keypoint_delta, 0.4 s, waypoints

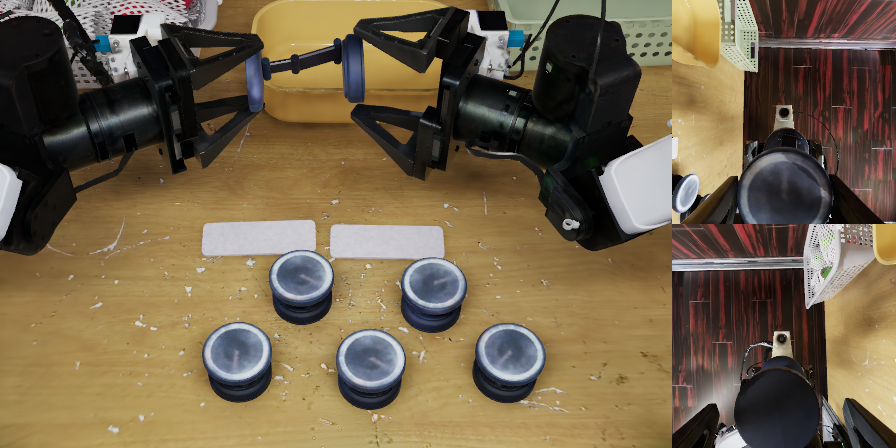R 30 511 575, -90 1 44, 0 100 -2, 88. L -71 511 572, 89 2 46, 1 -100 2, 61. Camera 726, 0 78 63, 100 0 0

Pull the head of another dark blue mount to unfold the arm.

R525494495484519490516525510 L461492511504577497492495499
